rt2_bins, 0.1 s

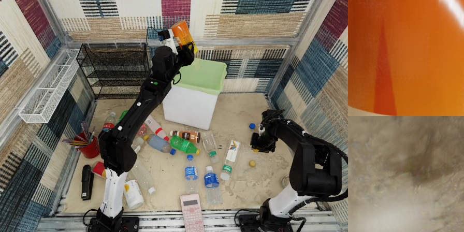R 313 -347 63, 14 0 -99, -37 -93 -6, 29. L 557 -5 470, 87 -47 12, -46 -72 52, 53. Camera -119 49 868, 63 0 -78, -2 -100 -2

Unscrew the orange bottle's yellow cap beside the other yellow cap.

0 128 128 125 128 128 128 194 130 127 126 128 128 128 128
